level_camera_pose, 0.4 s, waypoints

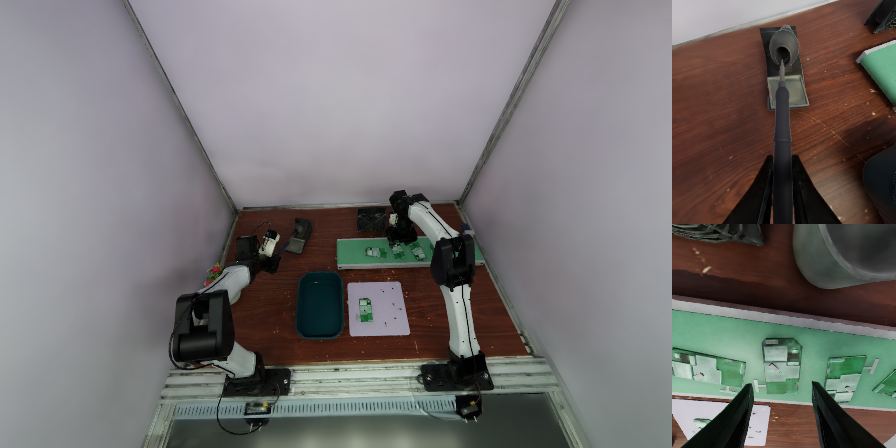R 229 827 572, 0 100 2, 99 0 16, 55. L -262 803 503, 24 73 64, 93 1 -36, 16. Camera 898, -3 77 64, 100 3 0
R557707393500600502599500516055 L434701376524573564593501464016

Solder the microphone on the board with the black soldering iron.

R557707393500600502599500516056 L438702386527573563592501460000
